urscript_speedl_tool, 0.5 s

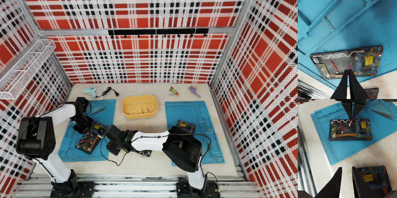R -220 791 343, -56 78 27, 43 -1 90, 23. L -381 822 441, 0 100 -1, 54 1 84, 2. Camera 873, -1 76 65, 100 2 0

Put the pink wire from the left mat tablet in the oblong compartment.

speedl(in_tool([0.000, 0.000, 0.000, 0.00, 0.00, 0.00]), a=5) # right
rq_move(190) # right
speedl(in_tool([0.000, 0.000, 0.001, 0.00, 0.00, 0.00]), a=5) # left
rq_move(255) # left
